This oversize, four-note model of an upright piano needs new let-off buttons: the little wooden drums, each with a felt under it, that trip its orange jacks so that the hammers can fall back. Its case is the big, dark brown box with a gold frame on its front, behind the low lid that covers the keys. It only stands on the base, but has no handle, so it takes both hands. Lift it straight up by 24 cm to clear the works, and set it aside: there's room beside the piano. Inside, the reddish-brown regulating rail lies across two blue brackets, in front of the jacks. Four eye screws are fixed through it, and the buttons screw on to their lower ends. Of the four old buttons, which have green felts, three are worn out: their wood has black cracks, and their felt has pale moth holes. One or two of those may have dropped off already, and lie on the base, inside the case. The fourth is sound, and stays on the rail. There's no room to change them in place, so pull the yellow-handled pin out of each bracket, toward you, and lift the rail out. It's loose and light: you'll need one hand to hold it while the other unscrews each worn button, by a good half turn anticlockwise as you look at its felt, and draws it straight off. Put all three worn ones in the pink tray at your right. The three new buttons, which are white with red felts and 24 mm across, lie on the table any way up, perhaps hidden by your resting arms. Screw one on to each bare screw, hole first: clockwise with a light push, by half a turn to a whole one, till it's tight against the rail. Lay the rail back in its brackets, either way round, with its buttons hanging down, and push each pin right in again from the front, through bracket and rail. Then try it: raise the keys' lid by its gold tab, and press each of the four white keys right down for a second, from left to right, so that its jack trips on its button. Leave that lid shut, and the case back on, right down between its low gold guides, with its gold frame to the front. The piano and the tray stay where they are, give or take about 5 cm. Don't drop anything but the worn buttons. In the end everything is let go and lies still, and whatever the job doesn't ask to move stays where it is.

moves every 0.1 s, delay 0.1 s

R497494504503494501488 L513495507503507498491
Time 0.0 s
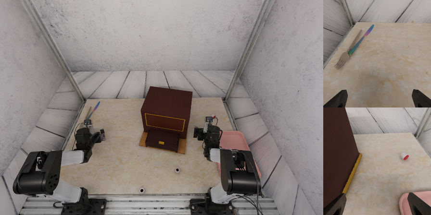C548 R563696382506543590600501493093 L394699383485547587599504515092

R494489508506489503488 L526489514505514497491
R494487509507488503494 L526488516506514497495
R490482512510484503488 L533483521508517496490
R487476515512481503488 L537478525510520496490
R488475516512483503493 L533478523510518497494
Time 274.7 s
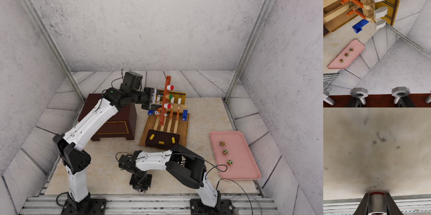C548 R471719301498595470599499488024 L500633381579551535515429569048

R500500500500500500495
R500500500500500500495
R500485504505501499495
R500471507511502498505
R507462514518503496500
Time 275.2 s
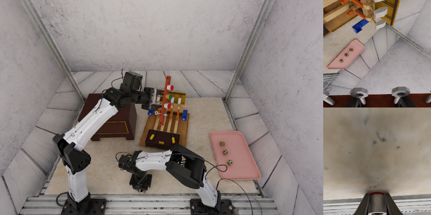C548 R472718301500596472599497489024 L500633381579551535515429569048

R511453519523504497500
R523462525526506497500
R534475529527507495500
R532488524521506495500
R535495524521506494500
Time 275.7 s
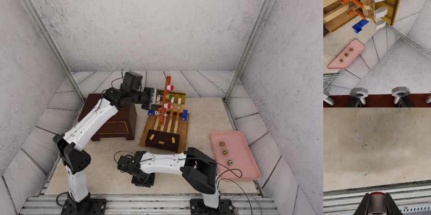C548 R480708306505600499599495486024 L500633381579551535515429569048

R534495526523505496500
R527493522520505498500
R526491525522505500500
R526491528524505500500
R524493524521504500500
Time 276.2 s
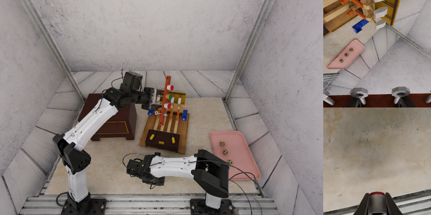C548 R494709312513597520598491481024 L500633381579551535515429569048

R526491526523504500500
R527491528525504500500
R523491524522504500500
R525490526523505500500
R526490529526505500500
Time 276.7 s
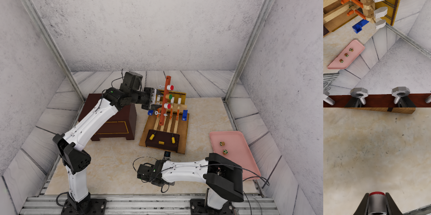C548 R506709318519590540597490477024 L500633381579551535515429569048

R524491525522504500500
R526489527524504500500
R528488530526505501500
R524489526523505501500
R527489527524505500500
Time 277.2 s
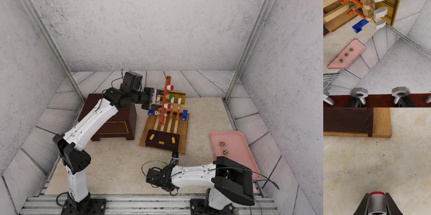C548 R519709324525577559596490473024 L500633381579551535515429569048

R525488528526505501500
R524489525523504501500
R516495522523504500500
R507501519522503501500
R504503515519503501500
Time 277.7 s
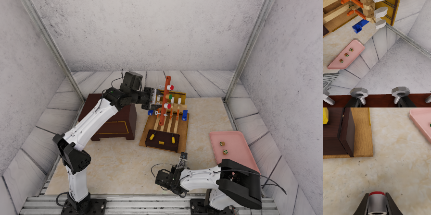C548 R528711329530561573595492469024 L500633381579551535515429569048

R501503512517503502500
R495500511516503504500
R494502509514502504500
R496499507512502504500
R497498506511502504500
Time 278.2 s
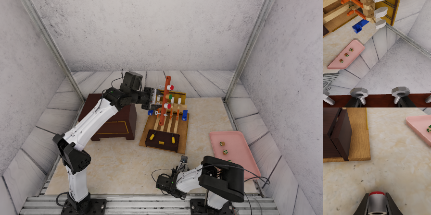C548 R529716331532552579594492467024 L500633381579551535515429569048

R496498506510502504500
R498501505510502503500
R499503504509502502500
R499505503507502503500
R499504501504502504500
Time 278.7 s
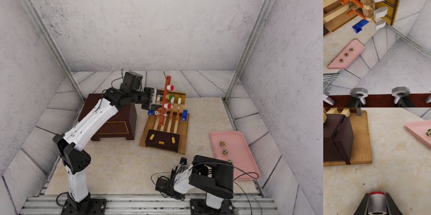C548 R529716332533543584594494466024 L500633381579551535515429569048

R499504500502502505500
R499504499500502505500
R499505499499502504500
R499505499499501504500
R499504499499501503500
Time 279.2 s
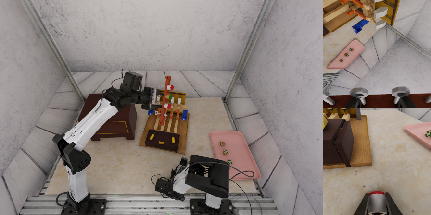C548 R529716333533541585594497465024 L500633381579551535515429569048

R499504499498501502500
R499504498
R499504499
R499503499
R499503499
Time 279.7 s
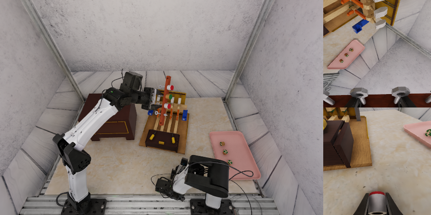C548 R529716333533540585593499464024 L500633381579551535515429569048

R499503499
R499503499
R499503499
R499503499
R499503499
R499503499
R499503499
R499503499498500501526
R499503499498500501527
R499499500500500500517
R500496502
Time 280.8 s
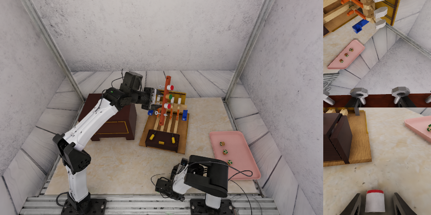C548 R529718332533544583593499464050 L500633381579551535515429569048

R500497501
R500497501
R500491501494500502500
R499486501486500504500
R499485501479499507500
R501487502477498505500
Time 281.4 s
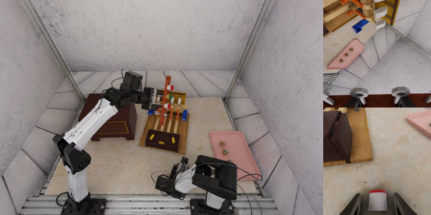C548 R527715332529555578593504462050 L500633381579551535515429569048

R504494500475497503500
R504498498473496502500
R502499498473495503500
R500497498473495505500
R499497498474495506500
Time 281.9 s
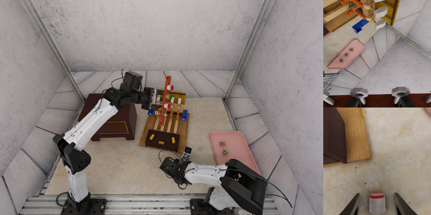C548 R529713333523580555592501461050 L500633381579551535515429569048

R498496498474495507500
R498495497474495508500
R498495497474495508500
R499497496474495507500
R499497496474495508500
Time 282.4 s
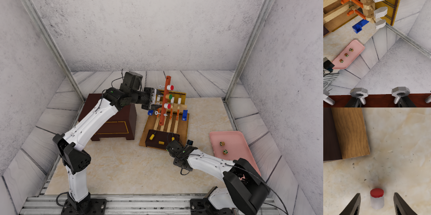C548 R529712334511596526592500461050 L500633381579551535515429569048

R499496496474495508500
R500495495474495509500
R500494495474495509500
R500494494474495509500
R500493493474496509500
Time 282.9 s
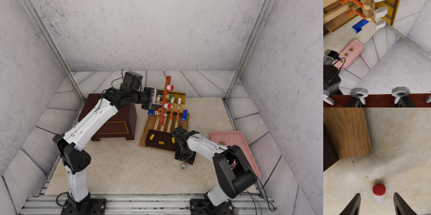C548 R529711336498600494592500462050 L500633381579551535515429569048

R501493492473496509500
R502493491480496506500
R502494490488497503500
R503494489494497501500
R503495493497498500500
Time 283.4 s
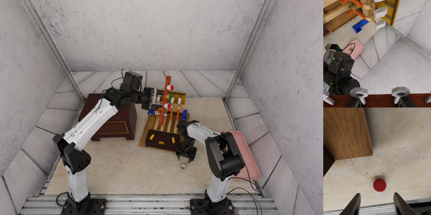C548 R528710335489596473593500463050 L500633381579551535515429569048

R503496496
R503497498
R503497499
R502497500
R502498501
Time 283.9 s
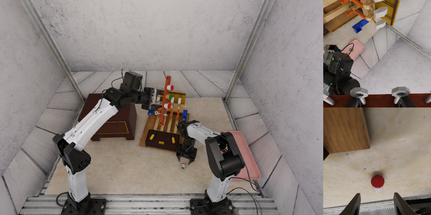C548 R529710333490595471594499465050 L500633381579551535515429569048

R501498502
R501498502
R501498502
hold
hold
